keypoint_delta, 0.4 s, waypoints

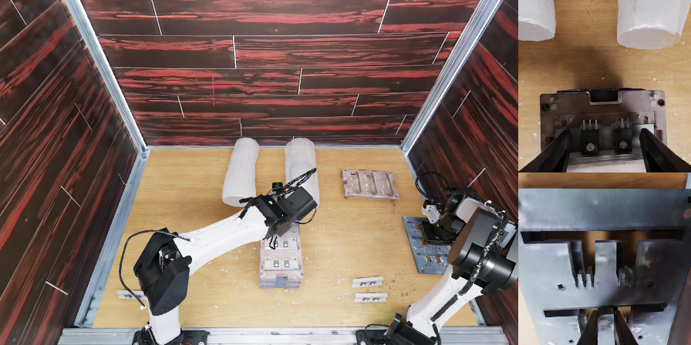R 561 866 403, 4 100 7, 100 -4 -6, 12. L 57 741 400, 8 88 46, 100 -8 -1, 60. Camera 890, 0 78 63, 100 1 0

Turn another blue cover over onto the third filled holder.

R446425478502490548478491559 L500484501504500498495501498
